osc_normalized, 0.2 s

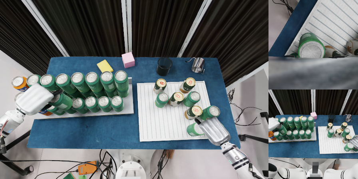R 291 -347 152, 11 9 -99, 79 59 14, 76, tips -27 81 135, -35 143 143, -42 84 99, -60 84 95, -65 80 62. L 387 325 279, 22 -23 -95, 67 -67 32, 63, tips 18 84 133, 32 137 144, 34 83 89, 46 79 72, 62 74 65. Camera 198 -12 861, 38 0 -93, 1 -100 0

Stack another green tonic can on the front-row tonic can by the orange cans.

[0.000, 0.000, 0.000, 0.000, 0.000, 0.000, -0.63, 0.000, 0.000, 0.000, 0.000, 0.000, 0.000, 0.000, 0.000, 0.000, 0.000, 0.000, 0.000, 0.000, 0.000, 0.000, -0.002, 0.173, -0.014, 0.022, 0.026, 0.017, 0.68, 0.000, 0.000, 0.000, 0.000, 0.000, 0.000, 0.000, 0.000, 0.000, 0.000, 0.000, 0.000, 0.000, 0.000, 0.000]
